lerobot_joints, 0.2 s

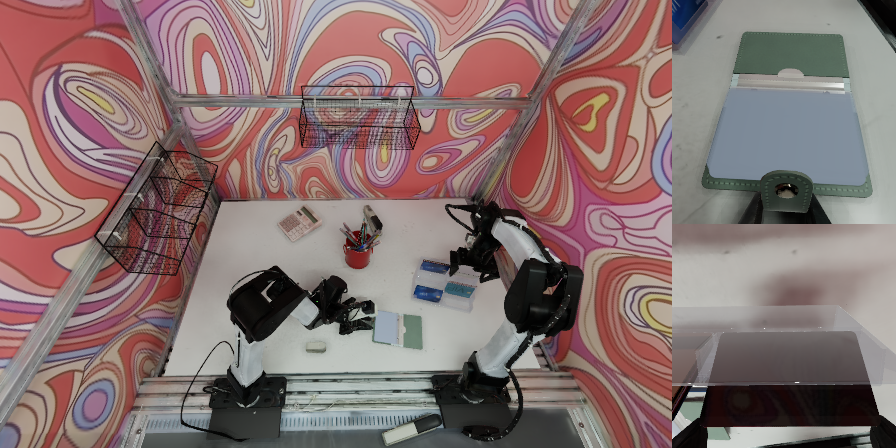R joints -9 102 83 -78 -1 6, 291 -346 118, -13 4 -99, -27 -96 0, 89. L joints -45 111 35 32 43 33, 184 -41 13, -10 -85 -51, -99 11 2, 21. Camera -124 74 888, 63 -1 -77, -2 -100 1
{"right_j1.pos": -9.5, "right_j2.pos": 101.9, "right_j3.pos": 82.6, "right_j4.pos": -78.0, "right_j5.pos": -0.7, "right_j6.pos": 5.8, "right_grip.pos": 99, "left_j1.pos": -45.0, "left_j2.pos": 110.6, "left_j3.pos": 34.8, "left_j4.pos": 32.1, "left_j5.pos": 42.7, "left_j6.pos": 32.5, "left_grip.pos": 23}

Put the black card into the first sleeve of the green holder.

{"right_j1.pos": -9.7, "right_j2.pos": 102.8, "right_j3.pos": 83.6, "right_j4.pos": -77.8, "right_j5.pos": -0.5, "right_j6.pos": 5.6, "right_grip.pos": 100, "left_j1.pos": -45.0, "left_j2.pos": 110.6, "left_j3.pos": 34.8, "left_j4.pos": 32.1, "left_j5.pos": 42.7, "left_j6.pos": 32.5, "left_grip.pos": 15}
